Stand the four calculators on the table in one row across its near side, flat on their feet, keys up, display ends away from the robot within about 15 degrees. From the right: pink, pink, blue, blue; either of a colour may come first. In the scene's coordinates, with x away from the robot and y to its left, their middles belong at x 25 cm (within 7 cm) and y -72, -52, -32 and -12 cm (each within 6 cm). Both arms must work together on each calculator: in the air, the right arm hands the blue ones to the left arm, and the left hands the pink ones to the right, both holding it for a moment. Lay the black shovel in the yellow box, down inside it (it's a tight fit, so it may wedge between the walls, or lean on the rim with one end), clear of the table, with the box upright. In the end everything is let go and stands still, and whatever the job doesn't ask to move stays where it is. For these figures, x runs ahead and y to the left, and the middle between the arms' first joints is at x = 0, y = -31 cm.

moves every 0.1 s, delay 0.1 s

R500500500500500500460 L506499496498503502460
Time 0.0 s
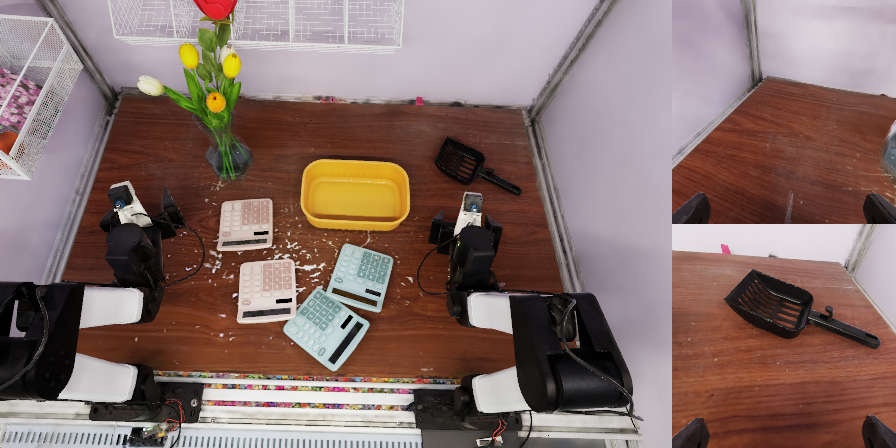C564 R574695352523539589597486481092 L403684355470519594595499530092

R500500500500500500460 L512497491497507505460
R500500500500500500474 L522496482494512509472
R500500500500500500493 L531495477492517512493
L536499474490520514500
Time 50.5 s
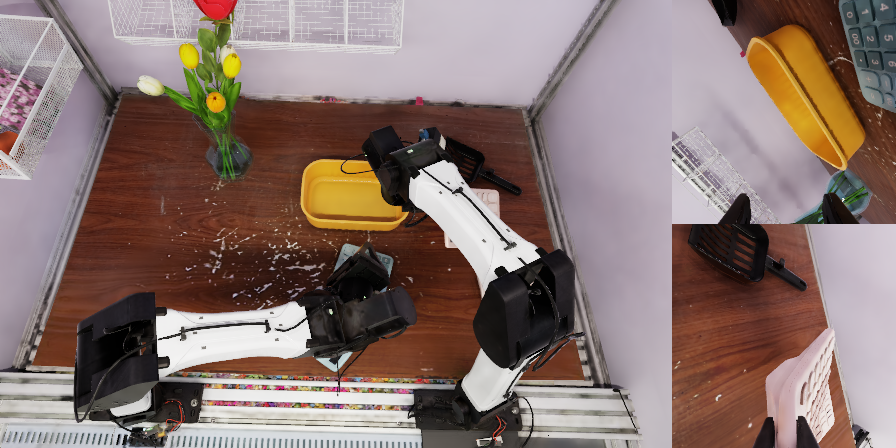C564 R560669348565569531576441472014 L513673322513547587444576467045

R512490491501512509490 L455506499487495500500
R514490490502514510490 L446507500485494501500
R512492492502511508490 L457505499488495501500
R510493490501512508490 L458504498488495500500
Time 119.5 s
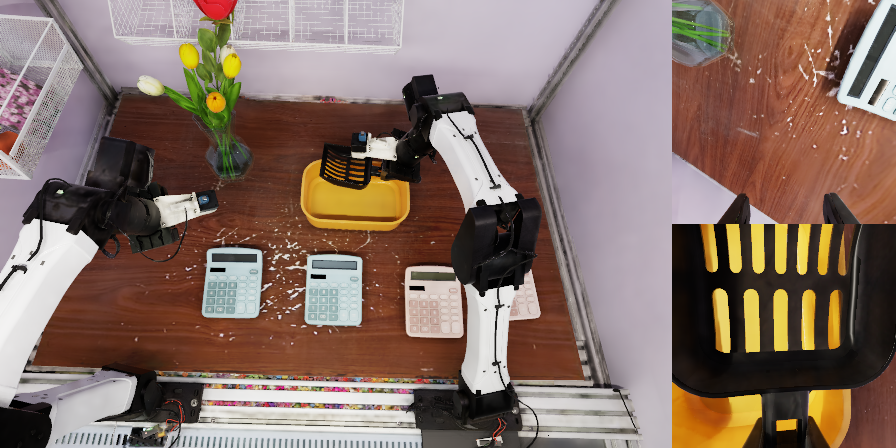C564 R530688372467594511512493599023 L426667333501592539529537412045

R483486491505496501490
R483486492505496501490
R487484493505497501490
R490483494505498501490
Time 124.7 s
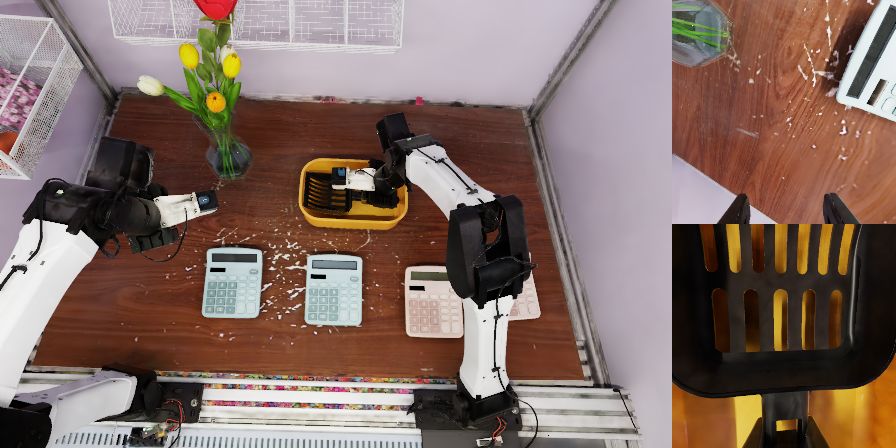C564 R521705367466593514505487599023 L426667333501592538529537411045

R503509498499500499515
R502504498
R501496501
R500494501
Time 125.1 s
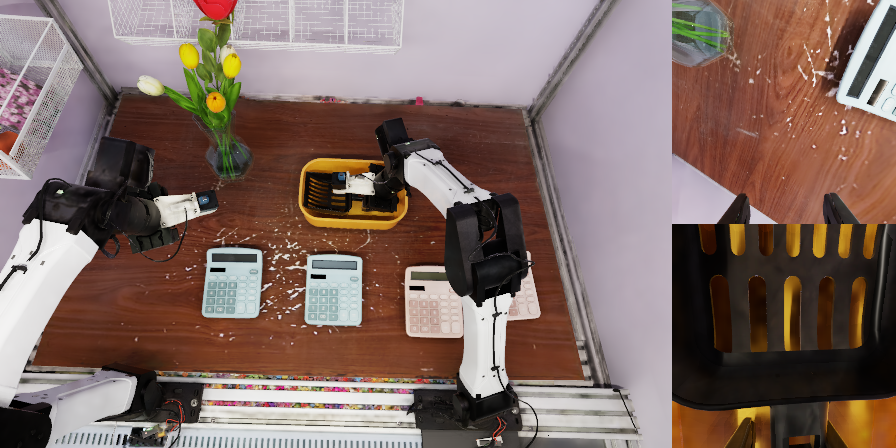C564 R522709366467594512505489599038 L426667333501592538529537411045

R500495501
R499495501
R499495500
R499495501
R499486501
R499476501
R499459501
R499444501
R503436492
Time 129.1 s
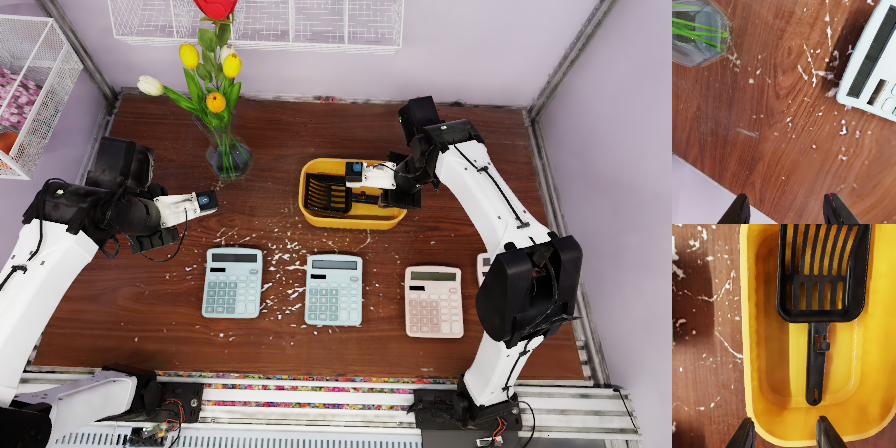C564 R527680353467593513505488599038 L426667333501592538529537411045

done
